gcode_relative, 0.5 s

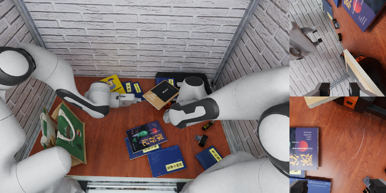R 334 -241 160, 0 0 -100, 39 -92 0, 77. L 448 -18 160, 11 -98 -16, 45 19 -87, 24. Camera -115 -40 891, 63 -1 -78, 1 -100 3

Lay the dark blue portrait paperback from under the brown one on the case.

T1 G91 G1 X0.0 Y0.0 Z0.0 A0.0 B0.0 C0.0 S78.0
T2 G91 G1 X-31.1 Y-2.8 Z-22.4 A11.9 B-27.9 C-23.7 S25.1
